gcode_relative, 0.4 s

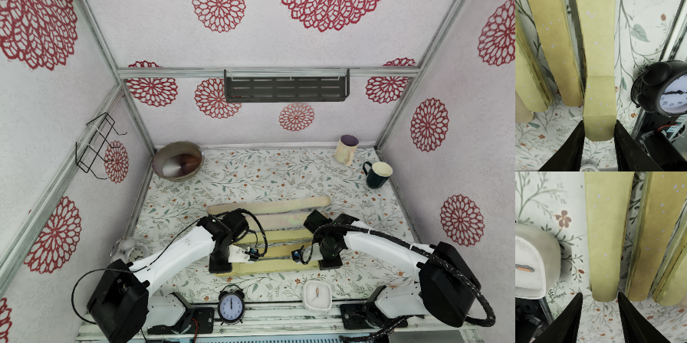R 164 -164 50, 0 0 -100, 100 9 0, 48. L 149 176 77, -2 2 -100, -100 -2 2, 35. Camera -119 70 892, 63 -2 -77, -3 -100 0

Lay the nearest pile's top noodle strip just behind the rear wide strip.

T1 G91 G1 X-2.3 Y-1.8 Z-3.8 A-0.1 B0.3 C0.3 S48.1
T2 G91 G1 X0.4 Y0.3 Z-0.5 A0.2 B-0.1 C0.1 S24.3
